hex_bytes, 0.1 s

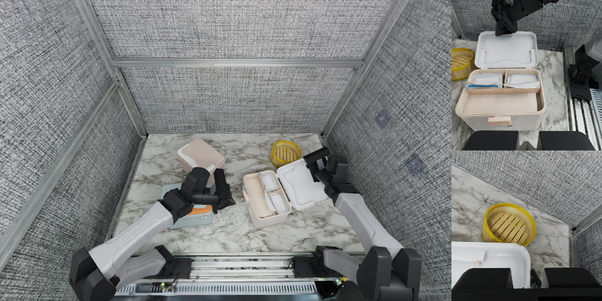R 397 724 482, -3 49 87, 89 -38 25, 5. L 27 682 302, 89 43 16, 18 -2 -98, 0. Camera 900, 0 77 63, 100 0 0

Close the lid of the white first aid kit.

87D8037B67877FB730FFF800800800800800800FFF
